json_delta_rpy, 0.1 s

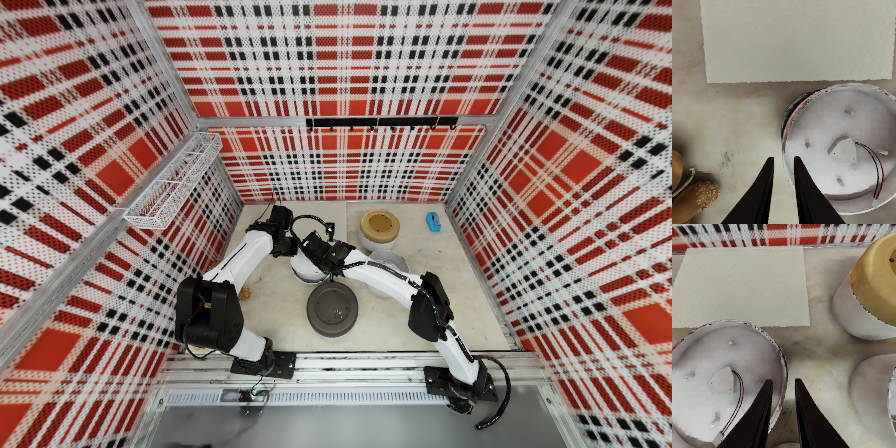R 357 121 132, 67 4 -75, 6 -100 0, 24. L 354 284 128, 35 2 -94, 4 -100 0, 22. Camera -49 62 796, 64 6 -77, 8 -100 -1

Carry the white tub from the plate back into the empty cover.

{"left": {"grip": 0.26}}
